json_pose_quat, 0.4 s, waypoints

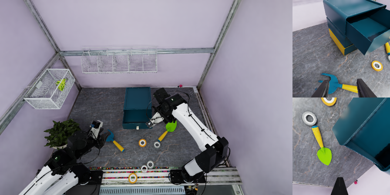R 280 -152 227, 26 11 -96, 76 59 27, 0. L 202 177 210, 76 -44 -48, -50 -87 0, 45. Camera -115 -65 899, 64 0 -77, -1 -100 -1
{"right": {"position": [0.280, -0.152, 0.227], "rotation": [0.094, 0.440, 0.886, 0.108], "gripper": 0.000}, "left": {"position": [0.202, 0.177, 0.210], "rotation": [0.132, 0.832, -0.219, 0.492], "gripper": 0.045}}

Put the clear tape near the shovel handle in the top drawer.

{"right": {"position": [0.257, -0.178, 0.225], "rotation": [0.141, 0.385, 0.898, 0.157], "gripper": 0.057}, "left": {"position": [0.195, 0.171, 0.207], "rotation": [0.163, 0.816, -0.269, 0.485], "gripper": 0.046}}
